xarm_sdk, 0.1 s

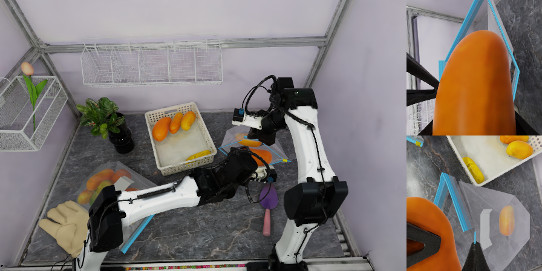R 366 -232 267, 25 41 -88, 96 -25 15, 1. L 306 -204 232, 80 -43 -42, -45 4 -89, 64. Camera -121 -60 875, 63 -1 -77, -3 -100 -1
right.set_servo_cartesian([366.4, -231.8, 267.5, 170.0, -27.2, 80.2])
right.set_gripper_position(11)
left.set_servo_cartesian([305.7, -204.4, 232.2, -115.4, -9.2, -113.8])
left.set_gripper_position(605)

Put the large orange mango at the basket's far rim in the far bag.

right.set_servo_cartesian([366.4, -231.8, 267.5, 170.0, -27.1, 80.3])
right.set_gripper_position(0)
left.set_servo_cartesian([333.7, -223.4, 205.0, -114.3, -11.4, -113.6])
left.set_gripper_position(559)
